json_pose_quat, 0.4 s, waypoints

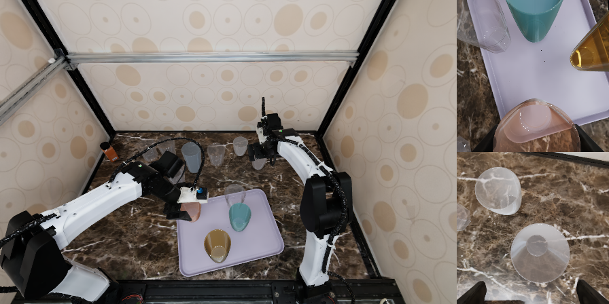R 486 -207 136, 48 10 -87, 19 -98 -1, 93. L 242 68 135, -2 -47 -88, -100 8 -2, 74. Camera -61 -58 798, 64 -1 -77, -1 -100 1
{"right": {"position": [0.486, -0.207, 0.136], "rotation": [0.030, -0.964, -0.089, -0.250], "gripper": 0.093}, "left": {"position": [0.242, 0.068, 0.135], "rotation": [0.171, 0.656, -0.715, 0.169], "gripper": 0.074}}

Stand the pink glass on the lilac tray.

{"right": {"position": [0.505, -0.214, 0.140], "rotation": [0.028, -0.962, -0.086, -0.257]}, "left": {"position": [0.220, 0.019, 0.129], "rotation": [0.211, 0.535, -0.806, 0.144], "gripper": 0.070}}
